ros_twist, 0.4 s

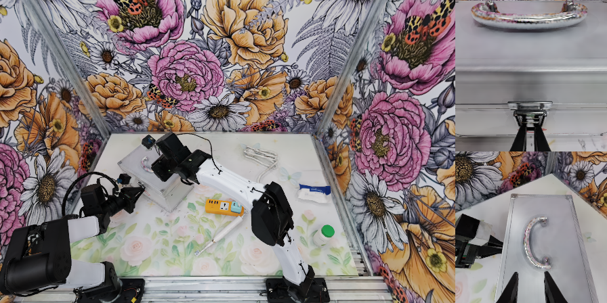R 353 176 232, 43 67 -61, 84 -54 0, 28. L 335 272 91, 76 -52 -38, -56 -83 0, 9. Camera -130 -69 868, 65 -1 -76, 0 -100 1

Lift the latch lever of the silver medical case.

right_twist: {linear: {x: 0.000, y: 0.000, z: 0.000}, angular: {x: 0.00, y: 0.00, z: 0.00}}
right_gripper: {position: 0.028}
left_twist: {linear: {x: -0.011, y: 0.007, z: 0.008}, angular: {x: 0.35, y: 0.52, z: 0.00}}
left_gripper: {position: 0.000}
